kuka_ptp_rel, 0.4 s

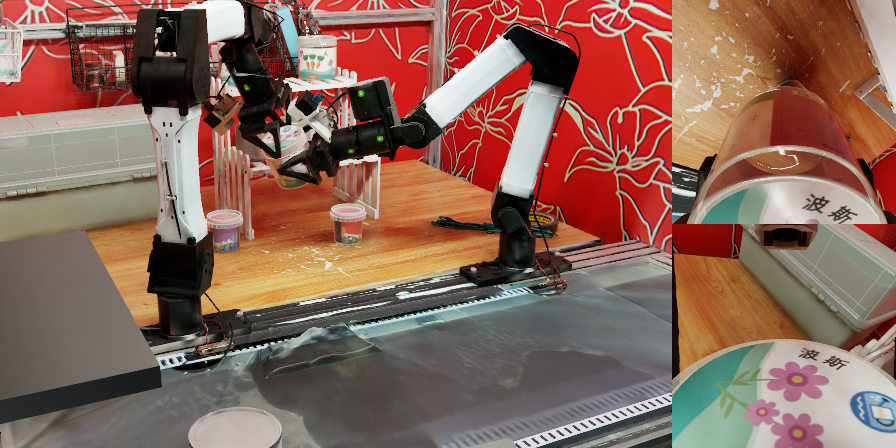R joints 56 77 35 27 7 -22, 253 27 190, 64 72 -26, 75 -54 38, 81. L joints -39 91 92 -69 15 -93, 250 46 224, 11 -44 -89, 76 -54 37, 83. Camera -1078 549 550, 86 -40 -33, -42 -91 0

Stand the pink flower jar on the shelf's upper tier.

R: GRIP(70.0)
L: PTP_REL {A1 -0.03, A2 0.02, A3 0.05, A4 0.10, A5 -0.07, A6 0.01}
L: GRIP(91.4)
